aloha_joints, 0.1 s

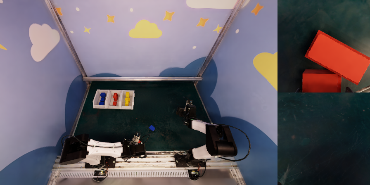R joints -2 86 29 20 10 8, 369 -350 63, 76 -20 -62, -27 -96 -1, 97. L joints -82 79 35 -32 -20 -55, 88 78 28, 37 -16 -91, -42 -91 -1, 48. Camera -113 48 908, 63 -1 -78, -1 -100 0
[-1.432, 1.375, 0.607, -0.557, -0.346, -0.960, 0.50, -0.042, 1.504, 0.509, 0.346, 0.168, 0.145, 1.00]

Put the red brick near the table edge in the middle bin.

[-1.421, 1.390, 0.584, -0.518, -0.318, -0.935, 0.50, -0.042, 1.504, 0.509, 0.346, 0.168, 0.145, 0.99]
